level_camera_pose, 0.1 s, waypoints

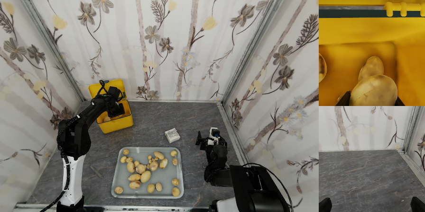R 282 672 406, 11 15 98, 99 -1 -11, 95. L -265 713 588, 4 92 38, 95 -15 28, 48. Camera 803, 1 73 68, 100 -1 0
R571668352511515598599499489095 L434678397504592538595485528048

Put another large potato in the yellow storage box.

L435671399509588547595478524044
